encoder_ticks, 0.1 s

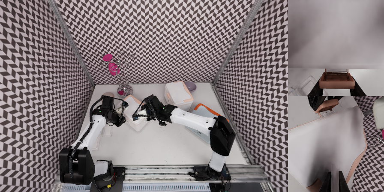R joints 51 106 83 -19 0 -69, 333 100 171, 47 57 -67, 68 25 69, 10. L joints -4 75 56 -46 17 32, 296 232 134, 36 -32 -88, -65 -76 1, 42. Camera -109 62 878, 63 2 -78, 0 -100 -3
2626,3257,2997,1831,2053,1266,10,1999,2906,2682,1524,2239,2416,42

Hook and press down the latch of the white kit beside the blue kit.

2630,3259,2988,1804,2048,1278,10,1947,3002,2812,1365,2138,2389,0
